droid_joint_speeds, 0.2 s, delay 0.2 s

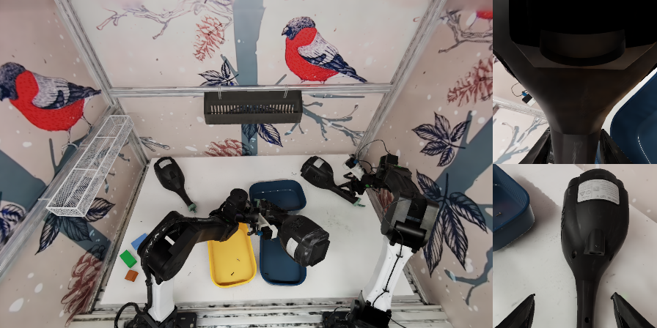R joints -23 129 107 -50 -47 -67, 504 -387 112, 47 59 -66, 78 -62 1, 73. L joints -37 110 56 42 54 72, 298 -89 175, -2 -99 -13, -47 12 -87, 44. Camera -93 43 896, 67 0 -74, -1 -100 0

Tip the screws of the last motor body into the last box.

[0.00, 0.00, 0.00, 0.00, 0.00, 0.00, 0.20, 0.13, -0.21, -0.05, -0.29, -0.36, -0.40, 1.00]
